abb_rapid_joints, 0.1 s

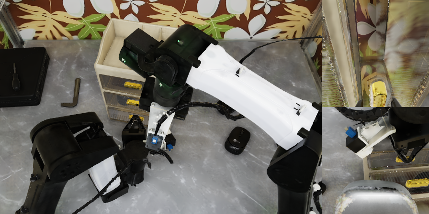R joints 54 110 120 -88 10 -114, 247 -2 234, 25 8 -97, 22 97 13, 55. L joints -56 120 28 80 -56 81, 322 79 64, 99 2 -13, -13 1 -99, 26. Camera -125 4 779, 57 0 -82, 0 -100 0
T_ROB_R: MoveAbsJ [54.3,109.7,120.5,-88.2,9.6,-113.6], vmax, fine, tool0;
T_ROB_R: g_MoveTo 55.0;
T_ROB_L: MoveAbsJ [-55.8,120.0,27.8,80.2,-55.8,80.6], vmax, fine, tool0;
T_ROB_L: g_MoveTo 25.6;

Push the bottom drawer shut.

T_ROB_R: g_MoveTo 49.9;
T_ROB_L: MoveAbsJ [-55.1,120.7,28.1,81.3,-53.3,81.6], vmax, fine, tool0;
T_ROB_L: g_MoveTo 26.3;
